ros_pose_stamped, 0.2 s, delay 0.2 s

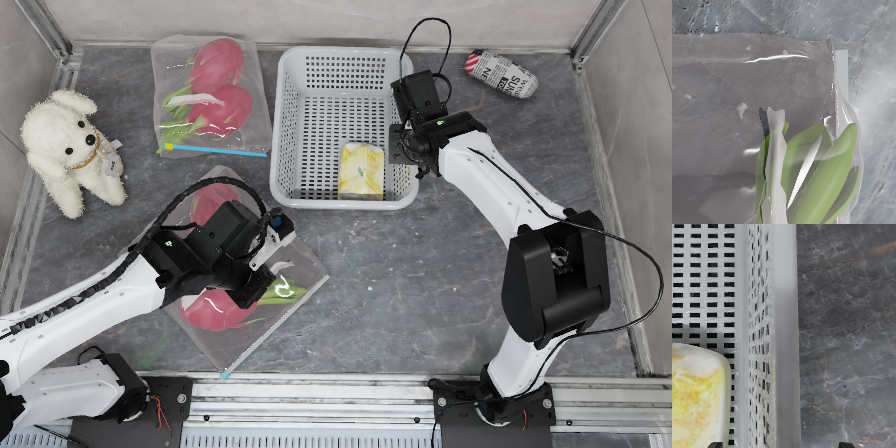R 434 -174 118, 50 -3 -87, -3 -100 2, 52. L 190 86 88, 17 -36 -92, -71 -69 14, 2. Camera -49 -31 909, 38 0 -92, 1 -100 1
right_pose: {position: {x: 0.4339, y: -0.1743, z: 0.1177}, orientation: {x: 0.966, y: -0.010, z: 0.257, w: 0.014}}
right_gripper: {position: 0.0516}
left_pose: {position: {x: 0.1899, y: 0.0862, z: 0.0876}, orientation: {x: 0.906, y: -0.371, z: 0.147, w: 0.137}}
left_gripper: {position: 0.0023}

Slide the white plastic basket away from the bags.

right_pose: {position: {x: 0.4440, y: -0.1713, z: 0.1018}, orientation: {x: 0.965, y: -0.003, z: 0.261, w: 0.004}}
right_gripper: {position: 0.0512}
left_gripper: {position: 0.0000}
